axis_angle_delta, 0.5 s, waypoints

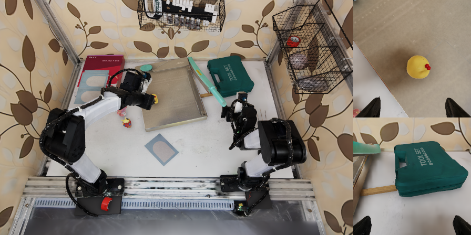R 348 -299 98, 95 3 -30, 1 -100 -4, 93. L 376 113 123, 51 -26 -82, -46 -89 0, 71. Camera -185 -30 919, 50 0 -87, -3 -100 -2

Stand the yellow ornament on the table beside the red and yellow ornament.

right position: 0.0 0.0 0.0
left position: 4.3 -3.1 -5.7; rotation: -0.56 0.22 -0.80 0.8; gripper: 7.2
